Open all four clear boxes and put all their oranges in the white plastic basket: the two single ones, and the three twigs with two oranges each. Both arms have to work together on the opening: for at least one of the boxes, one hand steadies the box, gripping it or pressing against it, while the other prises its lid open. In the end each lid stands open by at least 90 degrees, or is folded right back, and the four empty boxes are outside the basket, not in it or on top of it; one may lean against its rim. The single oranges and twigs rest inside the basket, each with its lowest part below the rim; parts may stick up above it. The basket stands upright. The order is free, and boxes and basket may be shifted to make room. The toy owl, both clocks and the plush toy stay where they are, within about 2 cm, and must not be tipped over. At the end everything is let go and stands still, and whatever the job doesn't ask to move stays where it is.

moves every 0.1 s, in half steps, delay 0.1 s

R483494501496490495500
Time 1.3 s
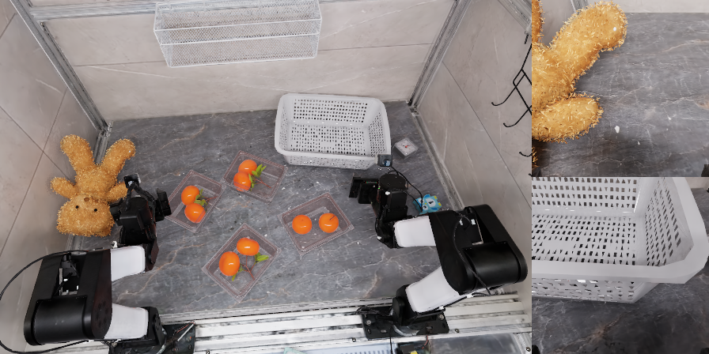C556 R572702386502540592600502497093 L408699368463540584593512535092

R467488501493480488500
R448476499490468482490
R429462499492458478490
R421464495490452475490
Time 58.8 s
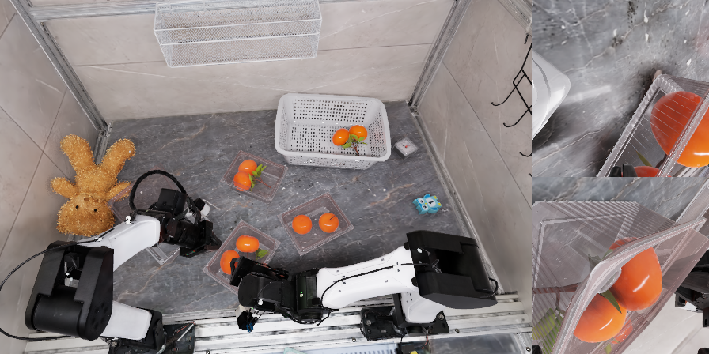C556 R485702318450564559421438500090 L466713336562578507577437509000

R477476488506488501500 L503498497
R476474489502492506500 L502496499
R476474489501494507500
R476472489501496507500
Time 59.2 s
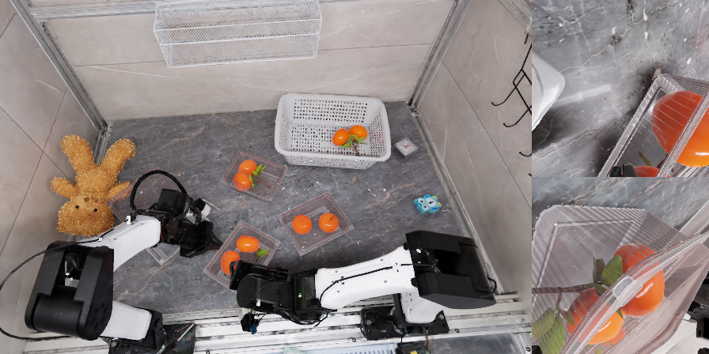C556 R485702317451564559419441496090 L466713335562578507577437509000

R477474491499496508500
R477476493500498510500
R480480498500500510500 L503496500
R483482501500500510500 L503496500
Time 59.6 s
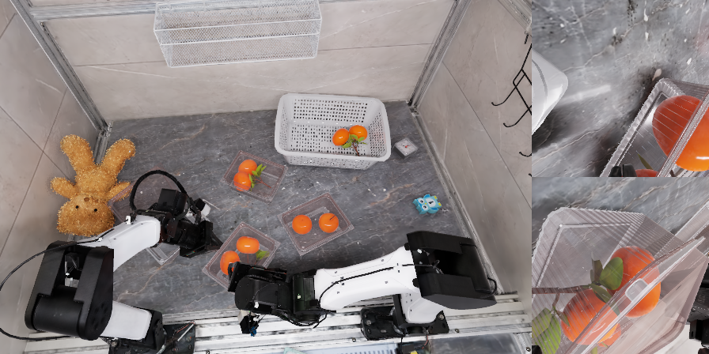C556 R484701316450565558419442495090 L466713336562578507577437509000

R486484501500500510500 L504496499
R487486503500500510500 L504498499
R487486503500502510500 L504498499
R487486503499502508500 L503498497
R488486502499502508500 L503498497
R488488502501500507500 L505498496
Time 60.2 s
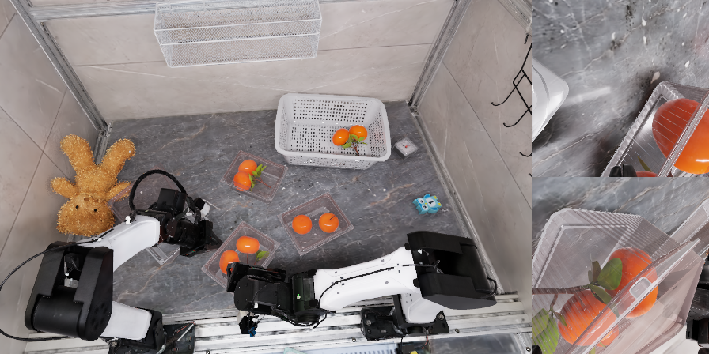C556 R484700316450564558419441495091 L466713336562578508577437509000

R490490503501500507500 L505498496
R490490503501500507500 L505498496
R490490503501502507500 L505500496
R490490500501502507500 L505498496
R490490503501502507500 L505498496
R490490503501500507500 L505500496
R490490503501500507500 L505500496
R491490502501502507500 L505498496
R491490502501502507500 L505500496
R491490502501502507500 L503500495
R494490505495508512500 L503500495
R496492508488514520500 L503500495
R500494513479524528500 L503500495
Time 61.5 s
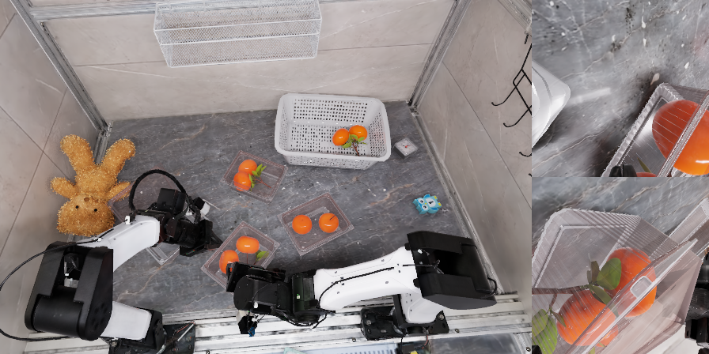C556 R484700316449564558420441496091 L466713337562578509577437509000

R504496515474530532500 L505500493
R510496518469536535500 L505500493
R517498524468540537500 L505500493
R523500528468542537500 L504500492
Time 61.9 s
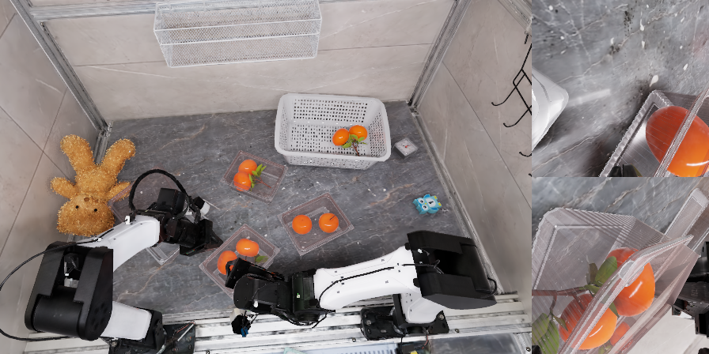C556 R483701315448565555429431514091 L466713337562577509577437508000

R528500528468542537500 L504500489
R530502530470542532500 L490500500
R531502529471542531500 L476500512
R535504523478536523500 L476502512
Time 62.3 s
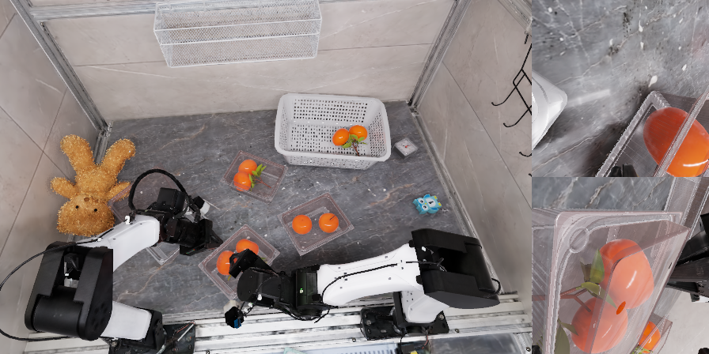C556 R483700318446564554445424535091 L465712338564577509576436508000

R543510514481528515500 L482508507
R555520501487520503500 L491484495
R563524495492516496500 L495456491
R568528488495512491500 L497434487502500506500
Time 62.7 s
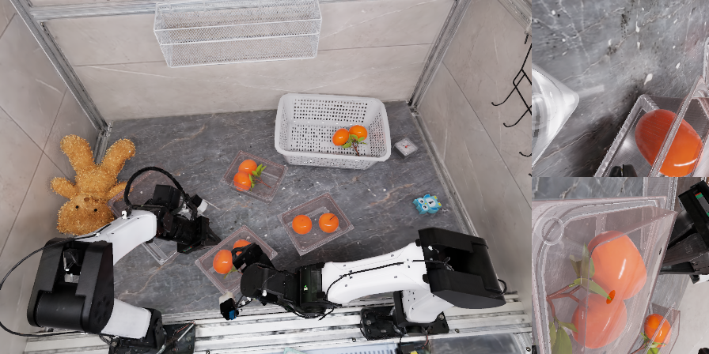C556 R484697318443562554458421545091 L465709337566575506575434510000

R572532487498510488500 L499422486504500507500
R577536486500510484500 L494452489502498509500
R582542487500510482500 L486484499498496510500
R576546495501510479500 L481508505497494513500
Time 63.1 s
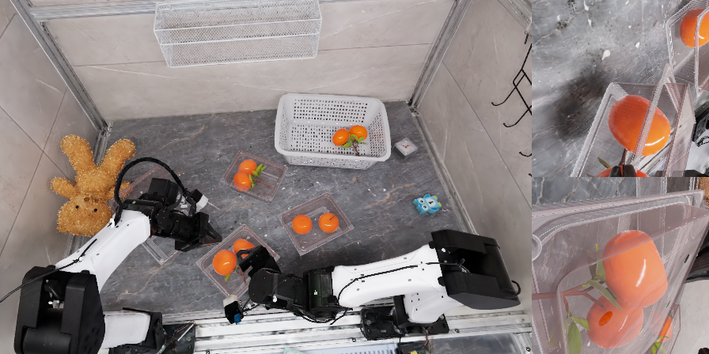C556 R486695315440559554463420546091 L467698333568573504573432507000

R570548500499508477500 L479512515501494514500
R569532496500508474500 L478512523507494515500
R571520489498508473500 L477512526507494515500
R574510483500506472500 L479510528509494514500
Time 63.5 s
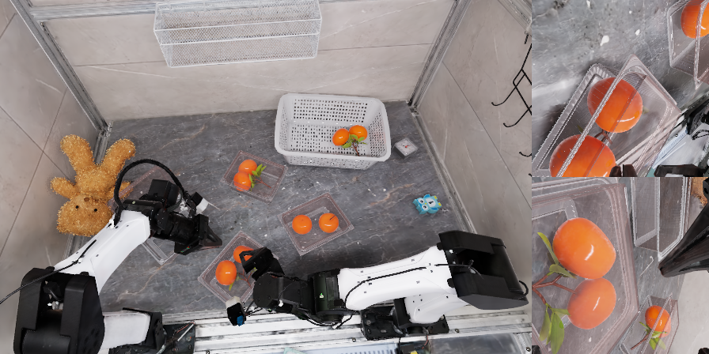C556 R488694314440558555465419547091 L467698332568573502573432510000

R568516491500506472500 L481512524509494514500
R570524497502508470500 L484512518507496512500
R572534500502508467500 L486510511503496510500
R573534497502506467500 L491506508502498506500
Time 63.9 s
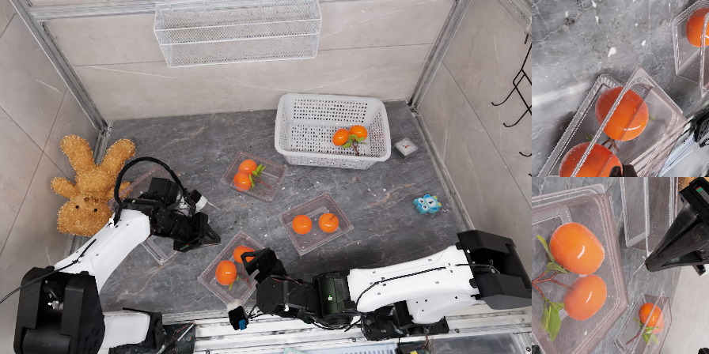C556 R489688311439558555465419547091 L466699334564576506576435508000

R568528498502506470500 L494504505
R567528500502506470500
R565528501502508470500
R565530501502506470500
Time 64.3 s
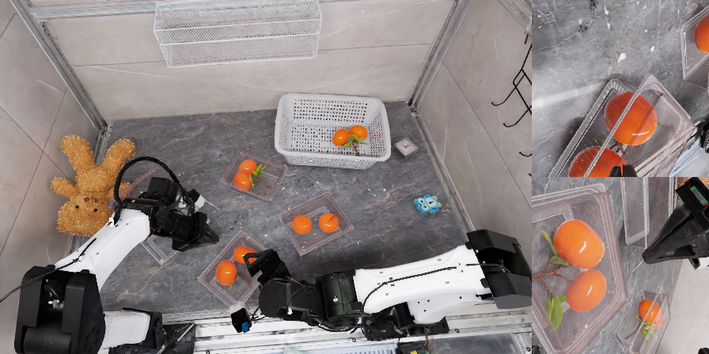C556 R491685309439558554465419547091 L465700335563577507577437509000

R564532502502506470500
R563538505502506470500
R559542506503506472500
R559544506503506472500
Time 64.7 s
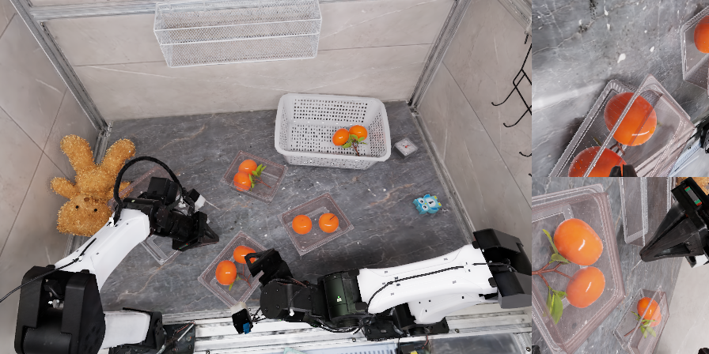C556 R491684309439558554465419548091 L465699335563577507577437509000

R558544507503506472500
R558544507503506472500
R555544507503506472500
R548544505503504475500
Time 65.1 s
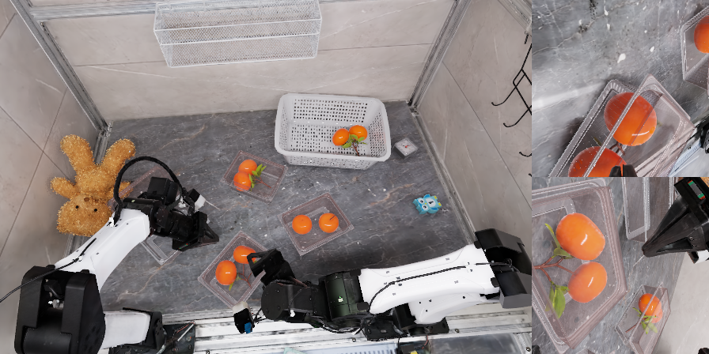C556 R493684309441559555464420548091 L465699335563577507577437509000

R539540504502502477500
R531532503502500480500
R520518502501500486500
R511508501501500492500
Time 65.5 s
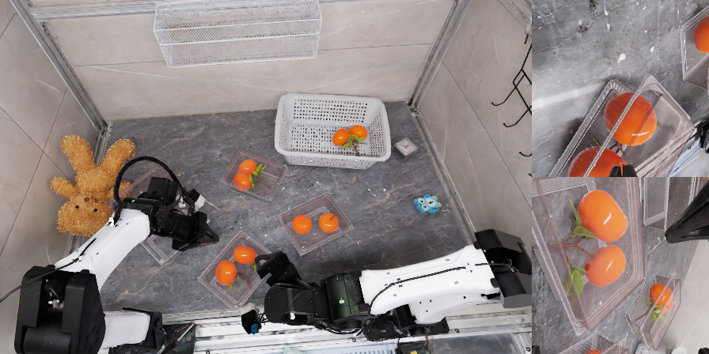C556 R498689309448564556458423548091 L465699335563577507577437509000

R504502502
hold
R497498500
R494496499
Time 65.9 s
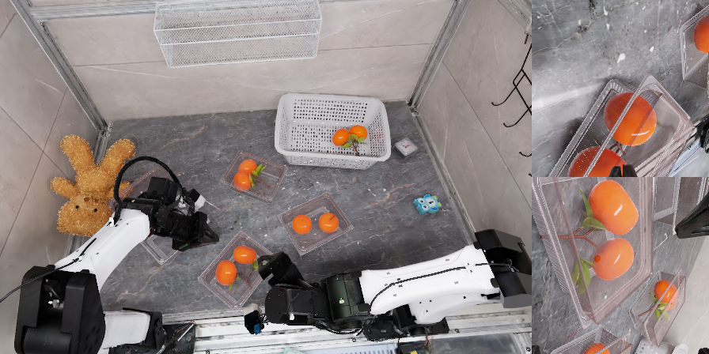C556 R499689310449565557456424548091 L465699335563577507577436508000

R494496499
R494496499
R494496499
R494496499
R494496499
R494496499
R497498500
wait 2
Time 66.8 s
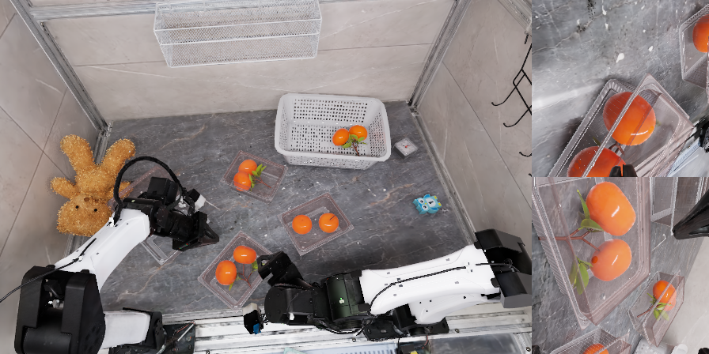C556 R499689309449565557456424548091 L465699335564577507577436508000

hold
R477514493500498500500 L488512492498498501500
R455526485500496500500 L476524483498496501500
R457524486 L478524482
R465526498 L487536477
R475524510499498506500 L499534483
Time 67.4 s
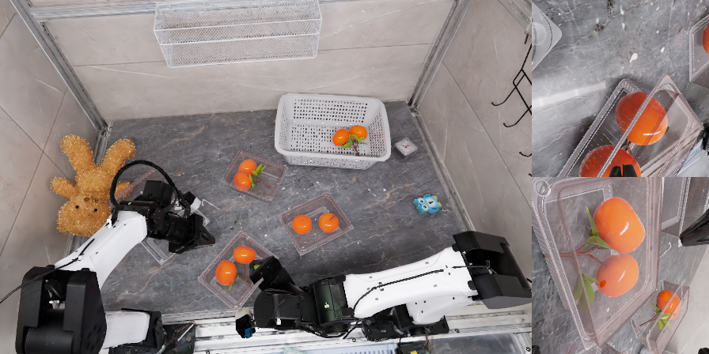C556 R494693308450566556454425547091 L462702334563577507577437511000

R477530516 L500538484
R484538515 L501534489
R495534512 L501524494
R498528510 L502524496
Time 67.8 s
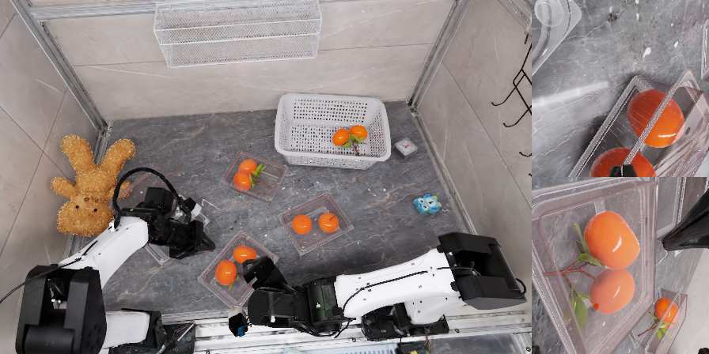C556 R490696310448564556456423547091 L462706332563577507577437511000

R499522508 L502526493
R500524510 L504530489
R500526510 L504530486
R502528509 L504528489
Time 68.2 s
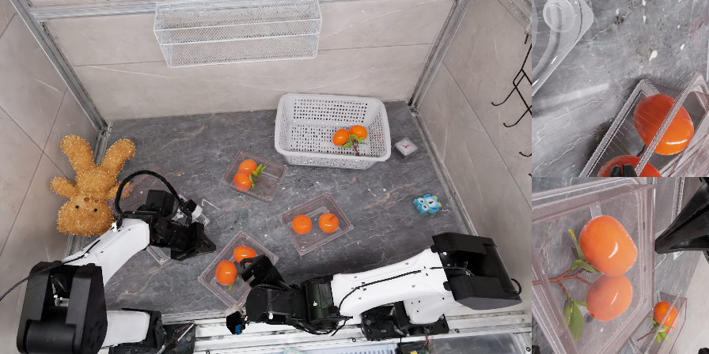C556 R488696311447563556458422547091 L462709332563577508577437510000

R502526509 L504528489
R504522507 L505524491
R505520506 L504518489
R507520505 L504512492
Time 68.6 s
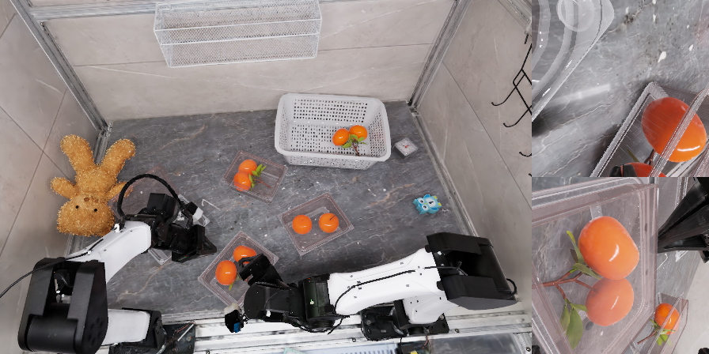C556 R488698312447563556457423547091 L462711332563577508577436510000

R508520504 L504510489
R508520504 L503510487
R510520502 L503512487
R510518502 L504510489
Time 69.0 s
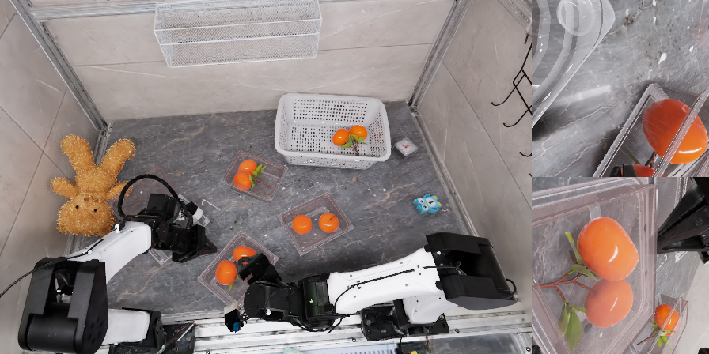C556 R488698312447564556457423547091 L462712332563577508577436509000

R506514501 L502506493
R503506500
hold
hold
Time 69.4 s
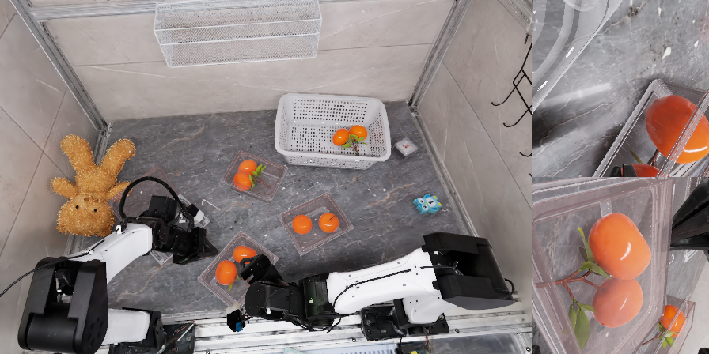C556 R488700312448565555455424547091 L462713331563577508577436510000

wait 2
R495498504
R491500508
R486498511 L502500499
R482496510
R479486506 L505500496
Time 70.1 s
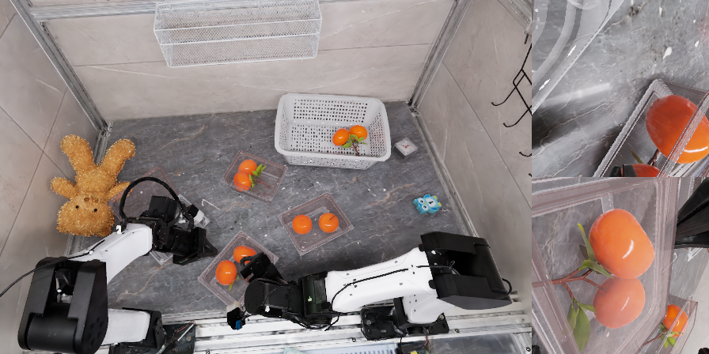C556 R489702314449566556454425547091 L462713331563577507577436510000

R475478505 L508500494
R478472505500504516500 L511498491
R485474507501510523500 L514496491
R494476508499516534500 L510492497
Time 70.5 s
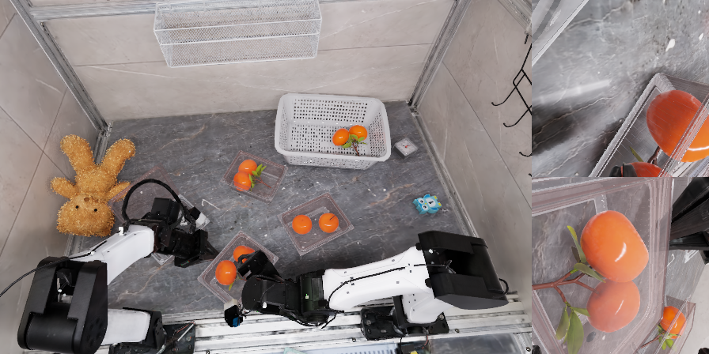C556 R487701315448565555455424547091 L464713329563577506577437511000

R496472511500522544500 L509494498
R494470508505516537500 L508496494
R489470506510510528500 L508498488
R484470503517500512500 L507496486
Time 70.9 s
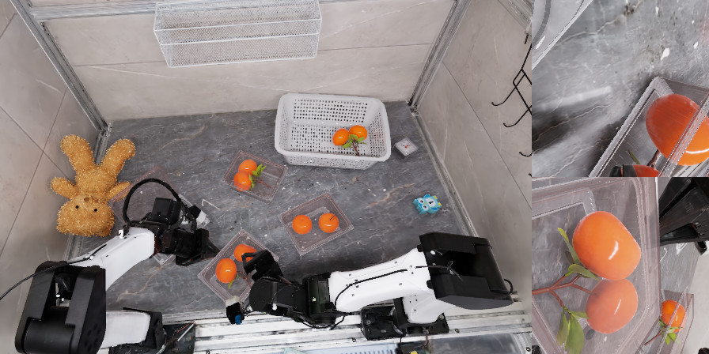C556 R488701315444558559468419549091 L464713331562578510577437510000

R480472498523492499500 L509496485
R477474493528484490500 L509496485496502495500
R472474492531480485500 L509496485496502495500
R471476490533478481500 L507496486
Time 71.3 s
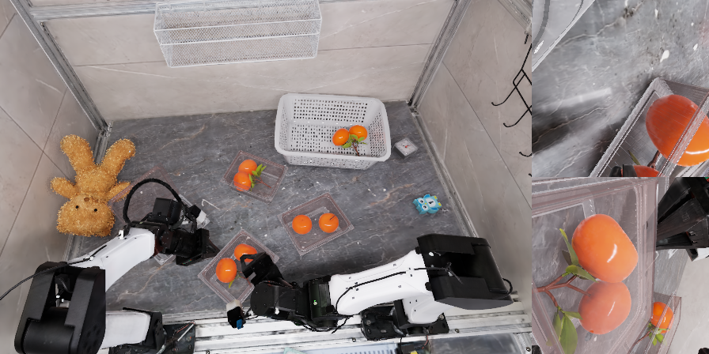C556 R487700315443556560461417540091 L464713331562578510577437510000

R468478490534476475500 L507496489
R468480490530474470500 L507498489
R468482490527474467500 L507498489
R478486492521480475500 L505498491
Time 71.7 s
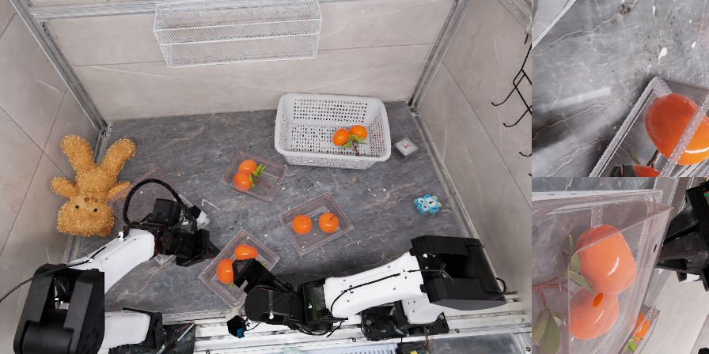C556 R483698313442555560444420521091 L466713328564577506576436510000

R487496490519478469500 L495498507
R490502485519474464500 L491498518508496504500
R485500481521468459500 L492498519508496504500
R485500479521466457500 L493498516508498504500
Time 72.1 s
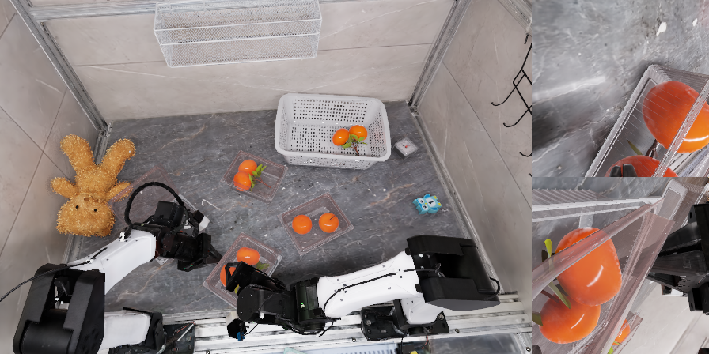C556 R482698313444558560433426509091 L466713326565576505575435511000

R492500481517474468500 L493500516505498503500
R495500484511482478500 L493502514505498503500
R499500486505490488500 L495502512
R497498487504492492500 L495502509
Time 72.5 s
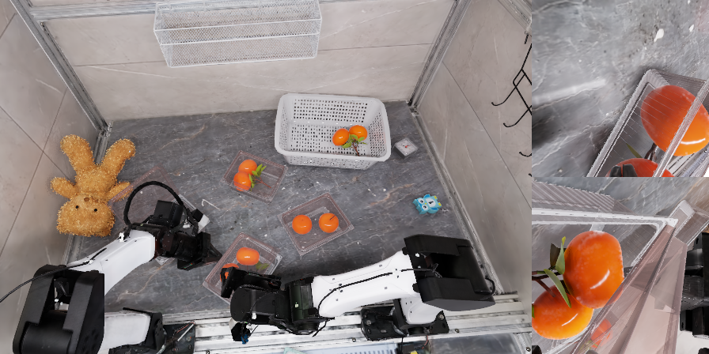C556 R481698312446561558423436496091 L466712327565576506575435511000

R496496488501494494500 L497500505
R494496487502496496500
R494496489
R496498493
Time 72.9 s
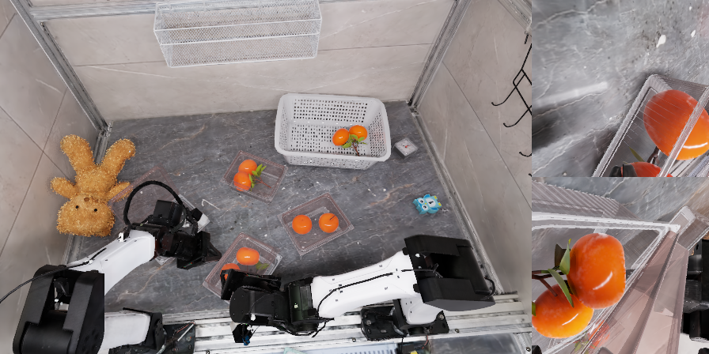C556 R480698310446562557422438494091 L465713328564577508576436510000

hold
hold
hold
R500498503
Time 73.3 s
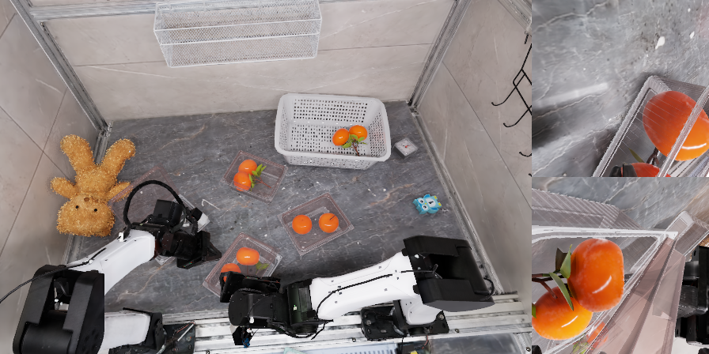C556 R480698310447563557421439493091 L465712329564577508576436510000

R500498503
R500498503
hold
hold
L489502506
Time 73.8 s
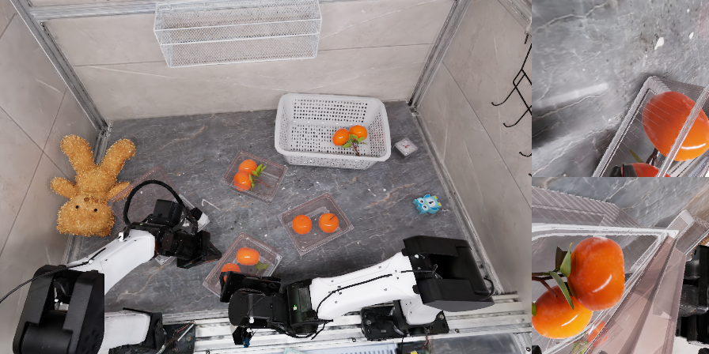C556 R480698310447562557421439493091 L465712329564577508576436510000

L477502513
R500490510489498506500 L479502512
R500480518481498508500 L491500502
R487458529474504516500 L501470489499500498500
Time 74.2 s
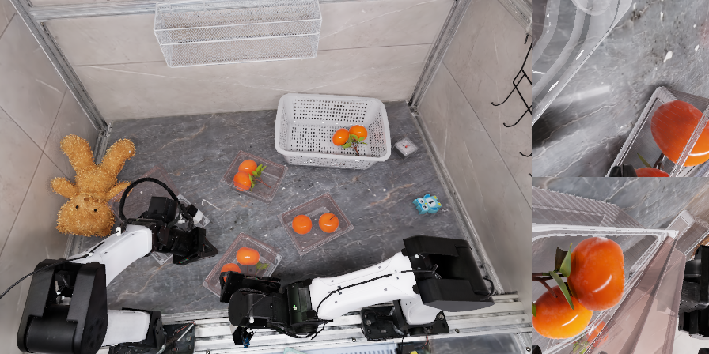C556 R480699311447564556421439494091 L462713331563577509577437511000

R475434539472514523500 L503440485499494498500
R464424535472518526500 L477428491500490500500
R467430529472520526500 L449434495497488503500
R480450526472518520500 L434458489490490503500
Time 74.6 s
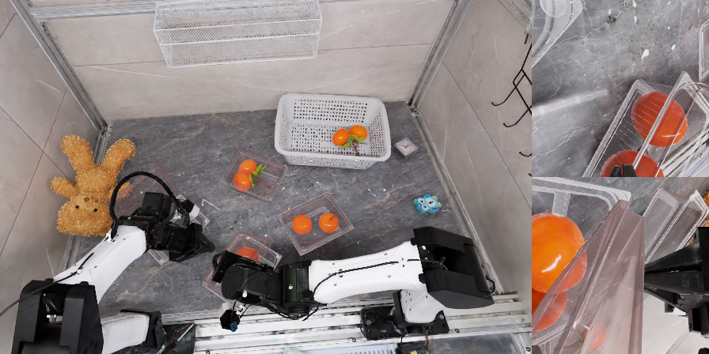C556 R474688318444562554430429508091 L459702333562577515576436512000

R484466528473518517500 L429478486488498502514
R483474532471520516500 L428486484490504500506
R477474532473520517500 L430490490490508498500
R471480537471522518500 L447470502495512494500
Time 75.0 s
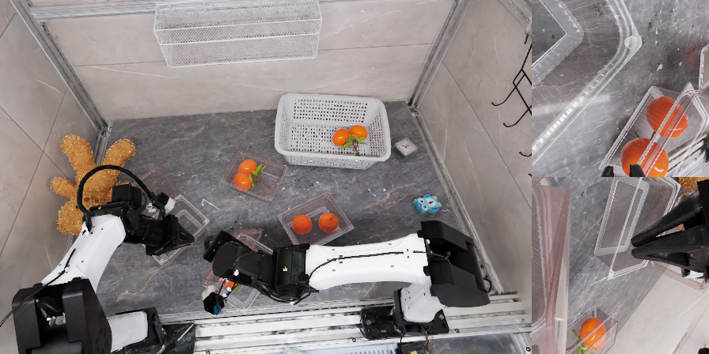C556 R471681322443562553437425521091 L446699335560579517577438518006

R466484541471524518500 L463450512498514491505
R471490534473520514500 L483448511499512493505
R468496531479516512500 L497442515498510491507
R467500529482510510500 L510438515494508489505
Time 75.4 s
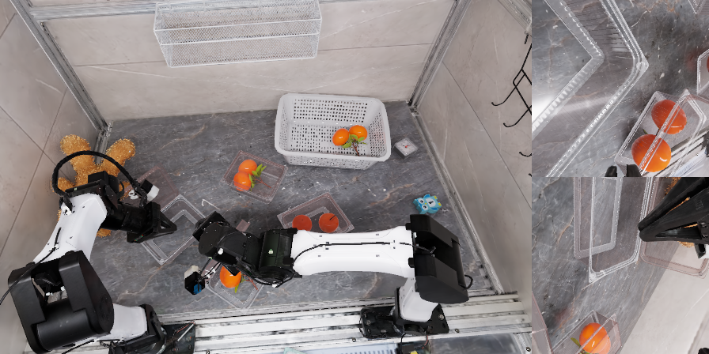C556 R465677329444563554448423537091 L437691340560579516578439513007

R469504525485506507500 L511446514493506488500
R467508527488504504500 L516444523494506487506
R465510526491502502500 L520442528491506486507
R470508520493500501500 L521454522491504486500
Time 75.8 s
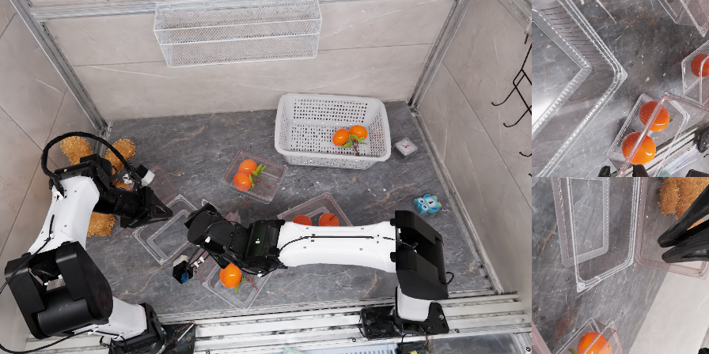C556 R459678333444564553452423541091 L436682347561578515577438512015

R469512522494500502500 L527456533493506485508
R467516527494498502500 L530460537490506485508
R472514523 L528468534491504486500
R483510517 L530474543491504486509
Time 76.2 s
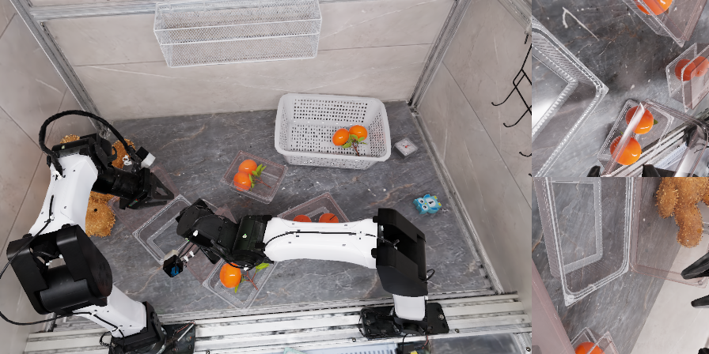C556 R454679336445564553452423543091 L437676354562577513577436508023

R494502505 L534476547490502485509
R494494502 L530480543491502486505
R513480487 L535488549491502486511
R533466473497498503500 L539492554490504485510
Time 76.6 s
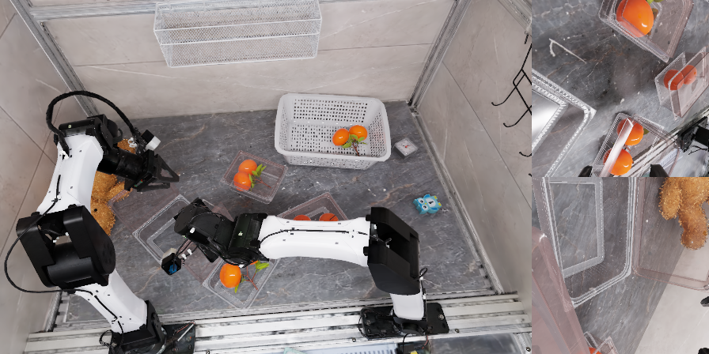C556 R453681337445565552451424543091 L439673363564576512576435506034

R537464472 L536492548491502486505
R559462462491506505500 L539502548491502486511
R571468447482510507500 L541506544490502485511
R579480438477512506500 L543506553493504485506
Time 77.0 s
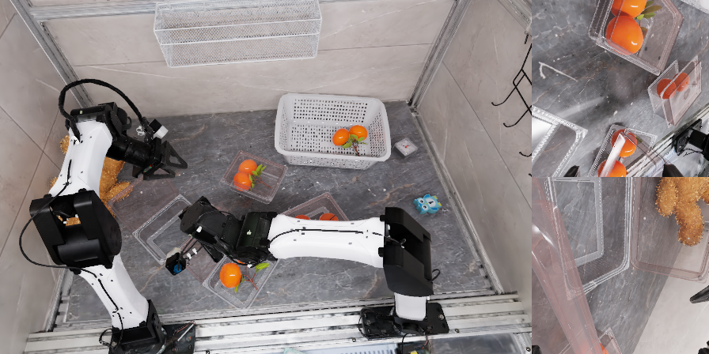C556 R458677335444565552453424545091 L442673372566574510574433504049

R580494440472516507500 L551516559493504485511
R578504444468520508500 L554524559490506485511
R569514451471520506500 L552520551491504486506
R557526456468522505495 L555526551490504485512
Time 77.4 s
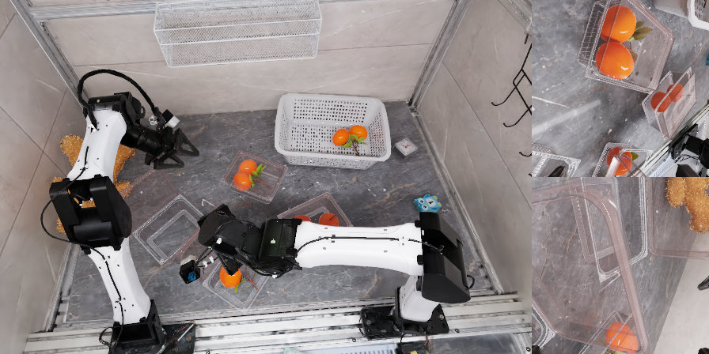C556 R470675326446569548460429558091 L448676385569572507572431500063

R550536457467524507495 L558532548490504485511
R542538460468522505494 L555530545491504486506
R538544461468524505494 L561538540489504486511
R531546462468524505495 L564542538489506486511
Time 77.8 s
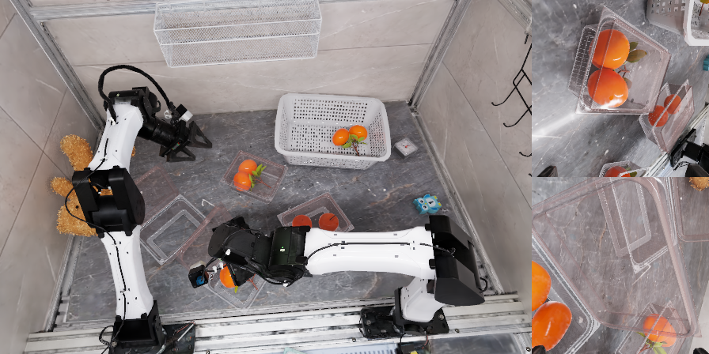C556 R474680322449574544467436569084 L454681392571570505571429499076

R526542466471524506500 L559538534491504486506
R523546468471524506500 L557538526490504488508
R519548469474524506500 L550534516490502488508
R517552470474522503500 L545526517493502488500
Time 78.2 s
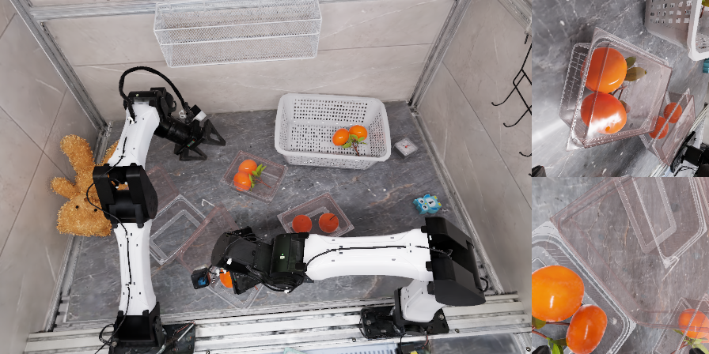C556 R477686318452578540477445580081 L460687398573569502569427498089

R513548474478518502500 L540522514493502488500
R508544478481514502495 L532516507492500491500
R508542481486512501495 L526512500492500491500
R508540481487510500500 L519506495491500492500
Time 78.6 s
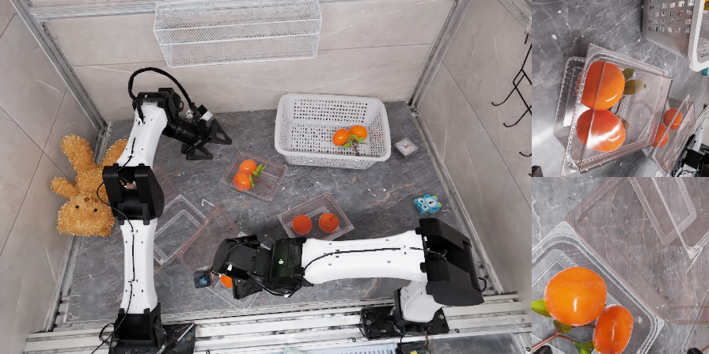C556 R478692316454581537486452587076 L464690401574568501568426497092

R506536482487510500500 L519506495491500492500
R505534483487510500500 L519506495491500492500
R507534484489508499500 L518508493491500492500
R509532485492506499500 L516510495492500494500
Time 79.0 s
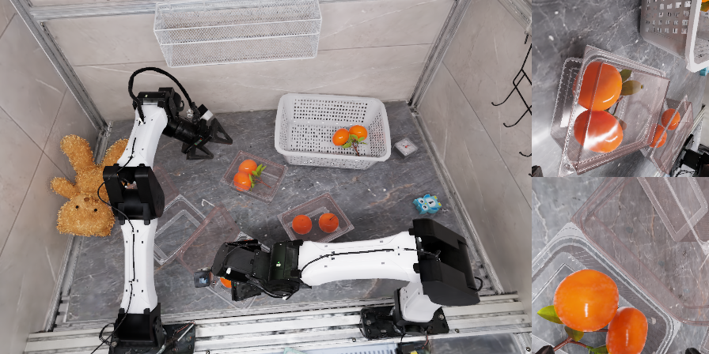C556 R478694315455582536491456589076 L465689401575566500566425497092

R509528485493504498500 L512508496493500495500
R508522488496502498500 L506506495
R508520488 L502506496
R508518488 L499504498
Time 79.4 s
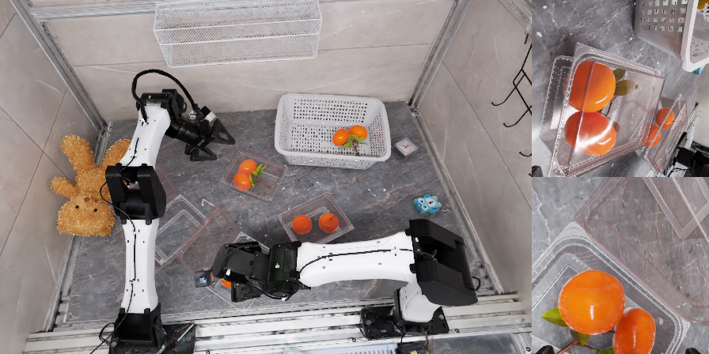C556 R478696314455582535492457590076 L466690400576565499565424499092

R508518488 L499502498
R508514491
R503508495
R503504497
